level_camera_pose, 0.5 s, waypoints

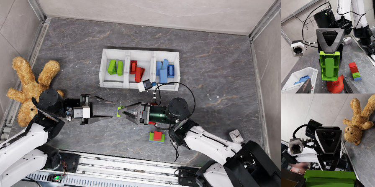R -49 652 213, -100 0 9, 4 91 41, 63. L -100 651 218, 100 -1 -4, -3 43 -90, 47. Camera 878, 1 92 39, 100 -2 0
R488663303400500509504591541063 L475663304600499496497543410047

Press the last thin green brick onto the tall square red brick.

R507670298412542522545588512050 L472664303600500493493542409048
